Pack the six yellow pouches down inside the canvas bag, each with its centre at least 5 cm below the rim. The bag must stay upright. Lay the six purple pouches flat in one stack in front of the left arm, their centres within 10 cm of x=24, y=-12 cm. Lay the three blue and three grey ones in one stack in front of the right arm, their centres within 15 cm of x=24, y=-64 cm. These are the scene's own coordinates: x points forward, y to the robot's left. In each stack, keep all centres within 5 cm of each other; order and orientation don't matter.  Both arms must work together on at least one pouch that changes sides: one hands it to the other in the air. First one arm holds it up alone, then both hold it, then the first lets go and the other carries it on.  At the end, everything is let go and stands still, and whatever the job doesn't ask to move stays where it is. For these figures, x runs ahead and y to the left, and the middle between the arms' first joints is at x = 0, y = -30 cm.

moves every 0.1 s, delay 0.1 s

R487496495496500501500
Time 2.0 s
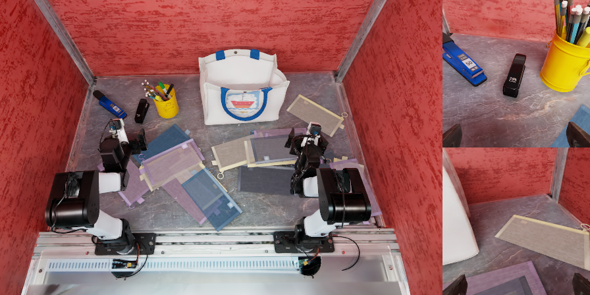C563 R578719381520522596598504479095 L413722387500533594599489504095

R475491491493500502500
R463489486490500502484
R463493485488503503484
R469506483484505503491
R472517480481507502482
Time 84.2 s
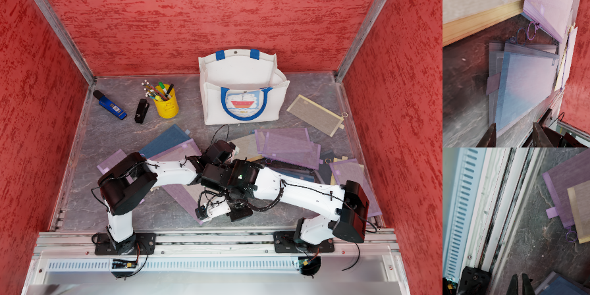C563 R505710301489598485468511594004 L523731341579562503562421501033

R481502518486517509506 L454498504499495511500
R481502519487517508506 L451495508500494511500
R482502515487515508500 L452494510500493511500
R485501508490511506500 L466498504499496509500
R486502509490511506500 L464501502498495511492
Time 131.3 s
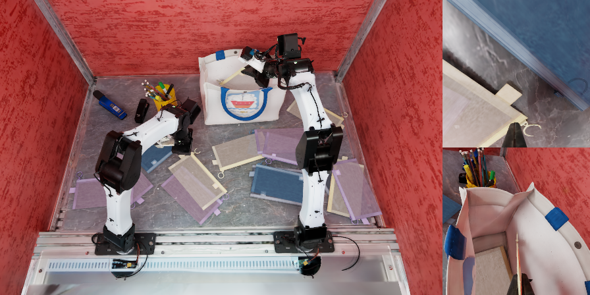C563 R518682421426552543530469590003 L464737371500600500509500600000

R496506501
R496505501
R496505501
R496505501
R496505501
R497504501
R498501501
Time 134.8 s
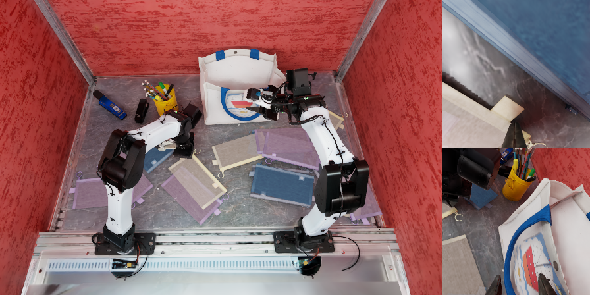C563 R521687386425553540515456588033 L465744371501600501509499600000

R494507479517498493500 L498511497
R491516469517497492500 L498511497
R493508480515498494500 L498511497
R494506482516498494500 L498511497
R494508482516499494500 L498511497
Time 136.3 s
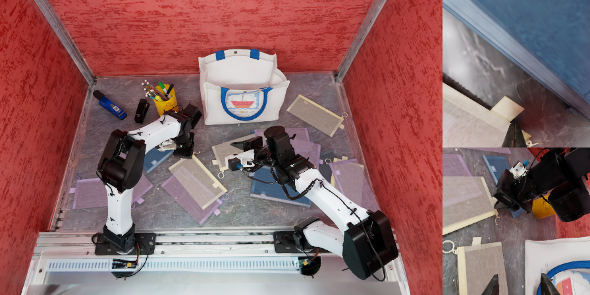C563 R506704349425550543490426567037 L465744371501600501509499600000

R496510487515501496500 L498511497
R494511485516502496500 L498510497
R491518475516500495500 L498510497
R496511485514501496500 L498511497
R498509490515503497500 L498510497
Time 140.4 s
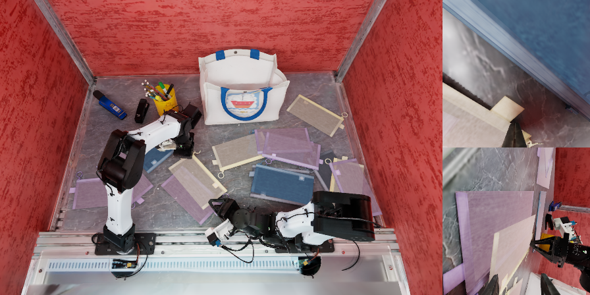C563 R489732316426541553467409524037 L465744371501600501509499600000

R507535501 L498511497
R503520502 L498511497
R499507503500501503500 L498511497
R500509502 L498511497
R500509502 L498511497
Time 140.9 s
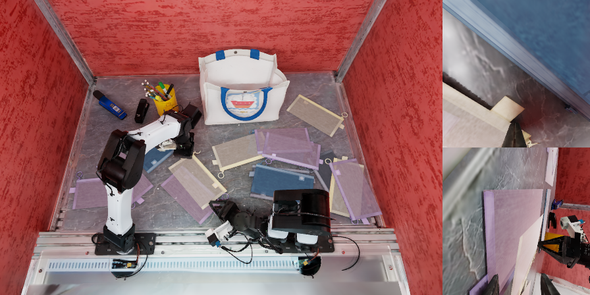C563 R489739317426539555469408523037 L465744371501600502509498600000

R493509506498500497500 L498511497
R486509511498499496500 L498511497
R482509514499499496500 L498511497
R482511512499498495500 L498511497
R489511506498497495500 L498511497
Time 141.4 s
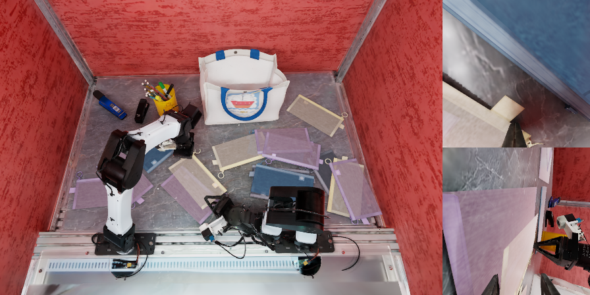C563 R484738323427537557471407523037 L465744371501600502509498600000

R495508501498497495500 L498511497
R500511496498497496479 L498511497
R501513494498497496479 L498511497
R502513494499498497472 L498511496
R503514495499498497482 L498511496
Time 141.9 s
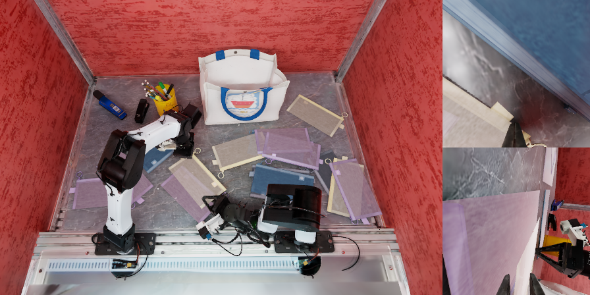C563 R482739323426538556471408524010 L465744371501600503509497600000

R504514495499498496490 L498502496
R508528492499496488495 L500493494497499500500
R509520493498496487500 L498480495497499500500
R509511495498496487500 L496466497497498500500
R505494498498497488500 L495455499
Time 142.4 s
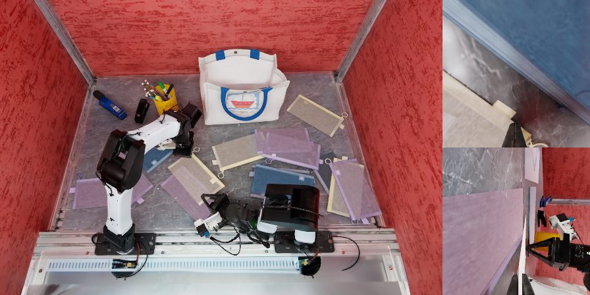C563 R481734325425532558477405522004 L464742371500600501509499600000

R500479500498497489497 L494448503
R498480500497497490497 L494458501
R499488500497498491497 L493470498
R503504499497498489497 L492480496
R504509498497498490498 L494484497
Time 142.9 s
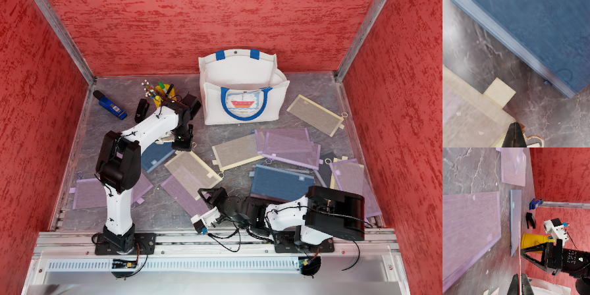C563 R480722325425534557474406522003 L464733372500600500508500600000

R503503499498498493498 L495485500
R500495499499499496498 L496485501
R498492500 L497485502
R497492500 L499488502
R498493499 L501493502
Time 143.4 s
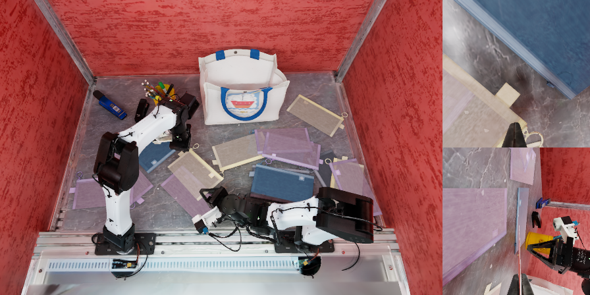C563 R481720325427538556469408523003 L463729372500600500507500600000

R498496499
R498497499 L500502500
R498499499 L500502500
R498499499 L500502501
R497498499 L500502501
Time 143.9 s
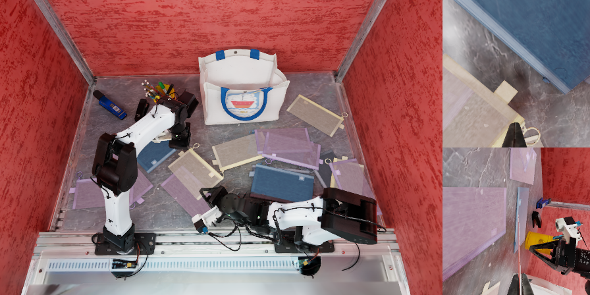C563 R481720325427540556467408523003 L463728372501600501508499600000

R497497499 L500502501
R497497499 L500502500
R498498500 L500502500
L500502500
L500502500
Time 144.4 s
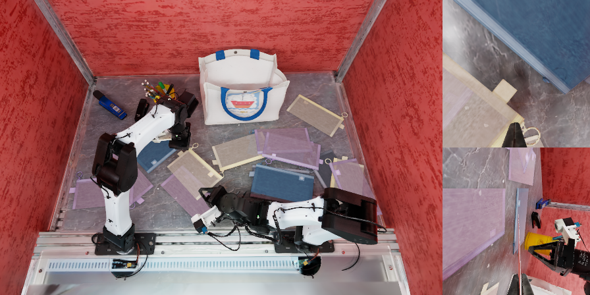C563 R480719325427540555467408523003 L463728372501600501508499600000

L500502500
L500502500
L500502500
L500502500
L494496498504502499500
L487490496508505498500
L474485492514508496514
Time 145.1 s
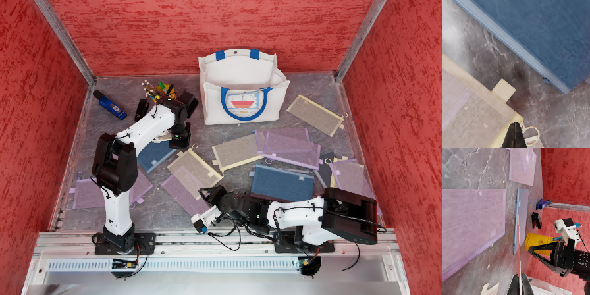C563 R480719325427540555467408523003 L462729370501600501509499600000

L467477492521510493508
L463478495525511492511
L464483498527512492500
L467491500527514493512
L468495500527515493508
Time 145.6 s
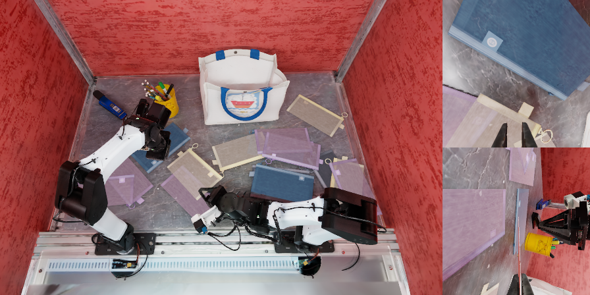C563 R480719325427540555467408523003 L444724363510597523517476596017

R498486506500501505498 L470497501528516492511
R496473513499502509498 L471496503529516492508
R496473512499502509498 L484494507523514494500
R494469514499502509498 L489494509521513496508
R494470514498501509498 L491495509520513496508
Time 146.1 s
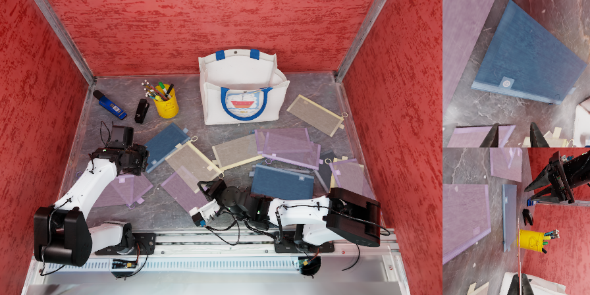C563 R479711329425533558476406523003 L430725359520588543524453585032

R494468519497502509498 L486499503520513495500
R495474514497502508498 L489497504517510497500
R495475515496501507498 L491496505518511497500
R496475517496501507498 L490497505520512497500
R497470523496502508498 L484501501521512496500
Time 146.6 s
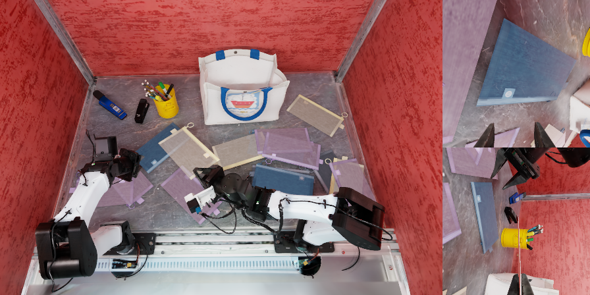C563 R477699338425526560486404524003 L423728357529580553527441576036

R497476516496502507498 L490499503518511497500
R497478516496501506498 L494499505519513498500
R497479519495501505498 L494501506521513498500
R498475526495502506498 L489507503522513497500
R497482519495501504498 L493505503518511498500
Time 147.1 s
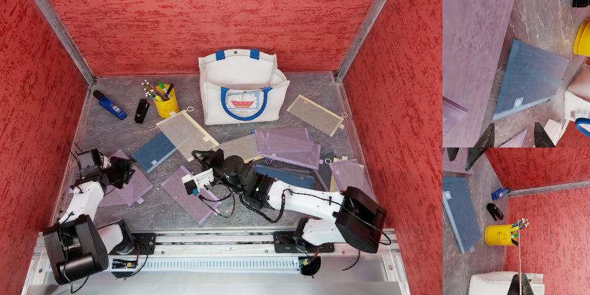C563 R477685348425519564497403525003 L415734354536570561527429566036

R498487518494501503498 L500496507516510500500
R499490520493501502498 L504488511514509502500
R501485528493502503498 L504489509511507502500
R500489521494501503498 L504492507509505502500
R500490521494500503498 L503494506507504502500
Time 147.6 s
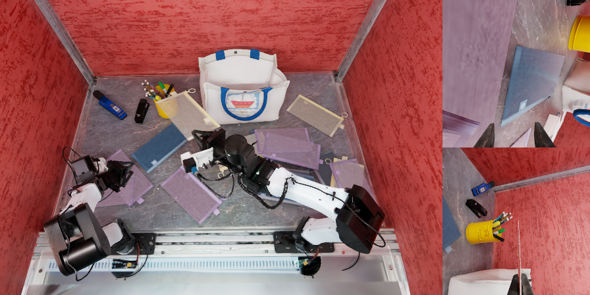C563 R478674359427515567505404526003 L415734354541565564530424558036

R501491522493500502498 L503494506507503501500
R503485529492501502498 L502496504505502501500
R503490521493501502498 L502498502503501501500
R504491520493501502498 L501499501
R505494522492501502498
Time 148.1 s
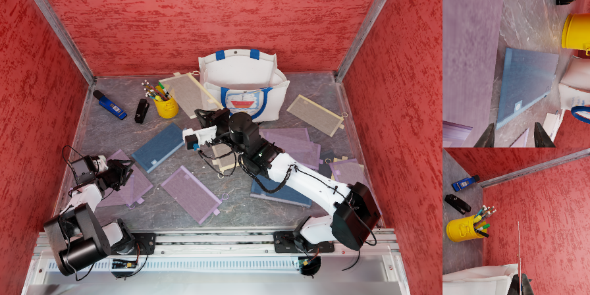C563 R481664368429513569509405528003 L415733356542562567532421553036

R508490529491502502498
R506493523493501502498
R507494521492500502498
R509496522491500502498
R513492529490501502498
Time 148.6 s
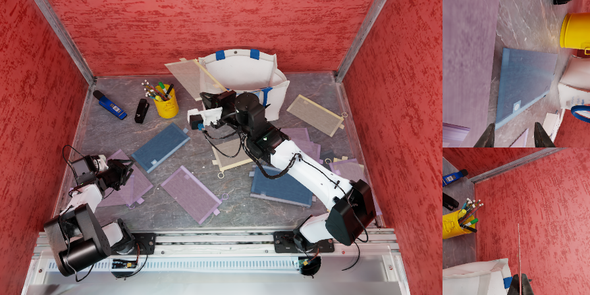C563 R486656379431514571514406531003 L415732356542561567532421552036

R509497522491501502498
R510498520490501502498
R512501521489501501498
R517497527488501502498
R514501522490501501498
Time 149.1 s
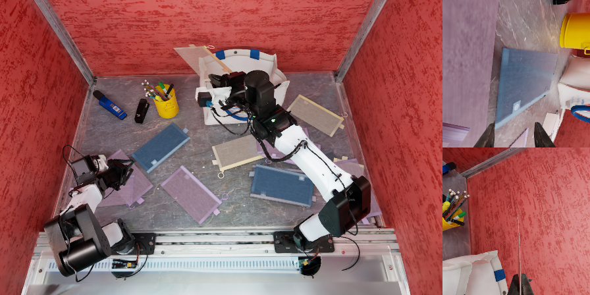C563 R494647390434515574519408535003 L415732356542561567532421552036

R515504520489501502498
R517506520487501502498
R522503525486501502498
R518506521488502502498
R519510518486501502498
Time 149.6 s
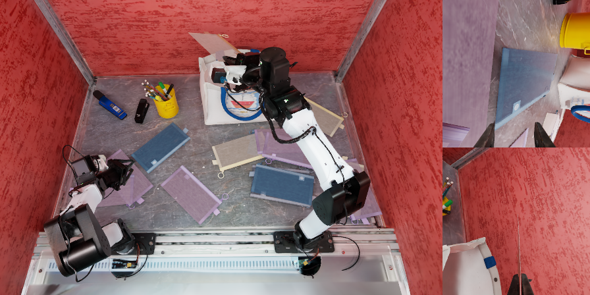C563 R505641400438517577524411539003 L415732356542561567532421552036

R520515518483501502498
R526513522481501503498
R522515518484502502498
R522524515481502503498
R521531514478501503498
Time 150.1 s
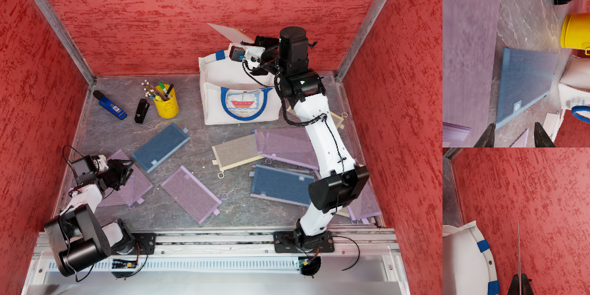C563 R517639407442525577528417548003 L415733356541562567532421553036

R518531514479501503498
R516532512481501502498
R502544506480500499498
R490552503480498496498
R487559505480498493498
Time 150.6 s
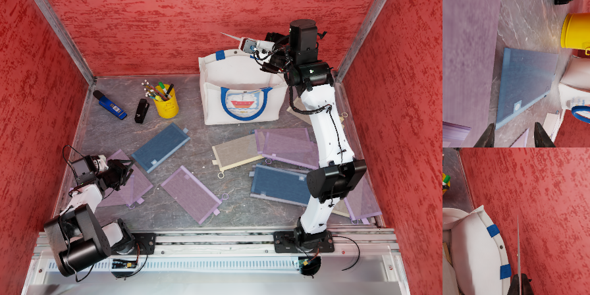C563 R523646411444537574530426560003 L415733356541562567532421553036

R489564506480499490498
R488564506480499488498
R490563504481499488498
R491562504482500487498
R492562502482500487498
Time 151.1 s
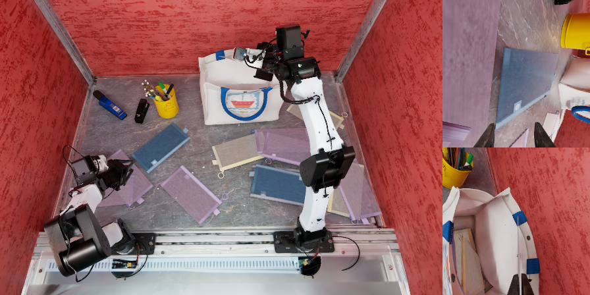C563 R521664414449557564522436574003 L415733356541562567532421553036

R493548501486500490498
R494545500487499491498
R495541499488499492498
R494538500489499492498
R493537499489499493498
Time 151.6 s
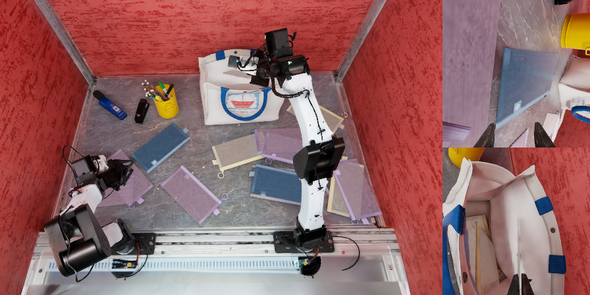C563 R520675415455568558516443580003 L415733356541562567532421553036

R493536498489499494498
R494533497490499494498
R494530497491499495498
R494528497491499495498
R493528497491499496498
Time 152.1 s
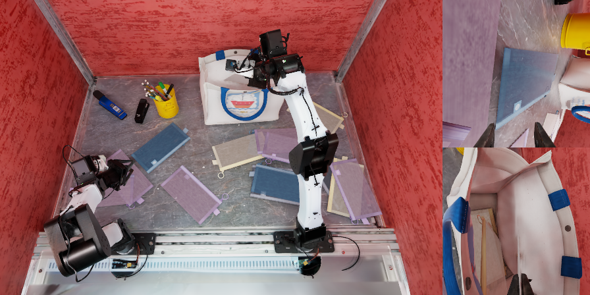C563 R520681416458574553514447584003 L415733356541562567532421553036

R493528497491499496498
R494529496491499495498
R494527496492499496498
R494523496493499497498
R494520495494499498498
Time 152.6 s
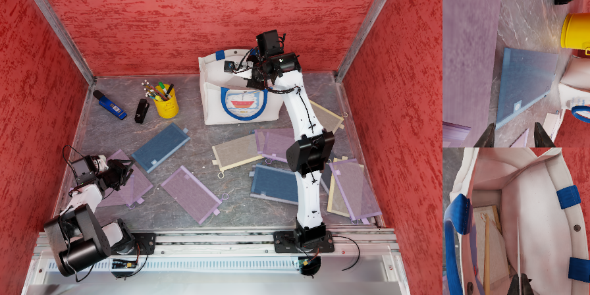C563 R519684416460576551513449585003 L415733356541562567532421553036

R494520496494499498498
R494520496494499498498
R494519496494498498498
R495518496495499498498
R497514497496499498498
R500507498
R501503499
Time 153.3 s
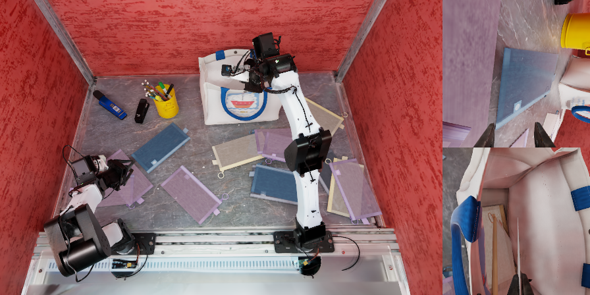C563 R518688415461579547511453588003 L415733356541562567532421553036

R501503500
R501502500
R501502500
R500502500
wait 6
R500500501500500501522
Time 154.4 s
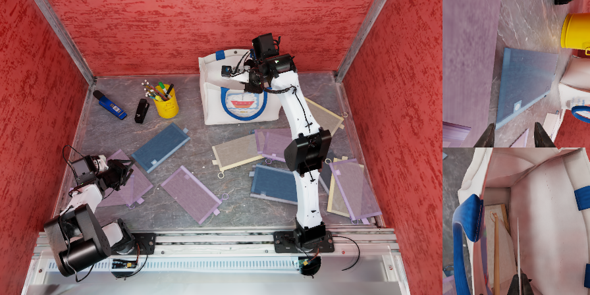C563 R518689415462580547511453588003 L415733356541562567532421553036

R500500501500500501522 L500499500501500499500
R506491496501501501523
R512482492503501502508
R517469485504501504507 L501498501
R519449479508500505500 L501498501
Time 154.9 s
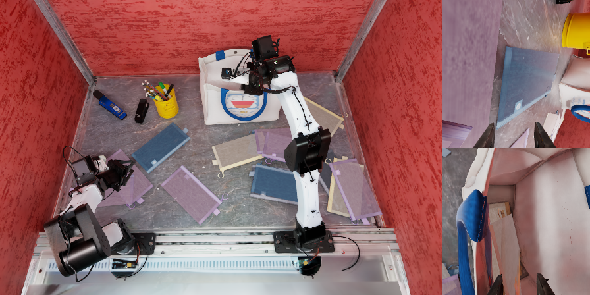C563 R520691412462581544511456589032 L415733355542562567532422553036

R522436477511500506500 L500498501
R509450467507501506500 L500498501
R494472459501501506500
R490486468499501505500
R480493474499503506500
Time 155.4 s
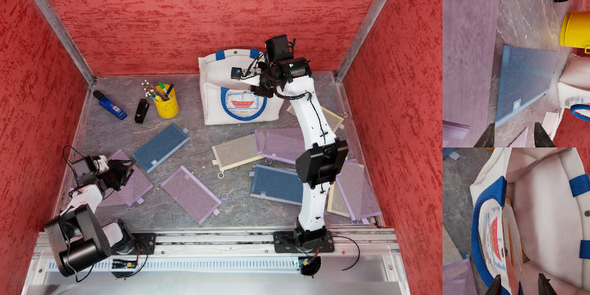C563 R524682402461580546513455589033 L416732355542561567532421552036

R476497476499505506500
R475500472499507506500
R472498476500508507491
R471496483501509508491
R471498489501510508494
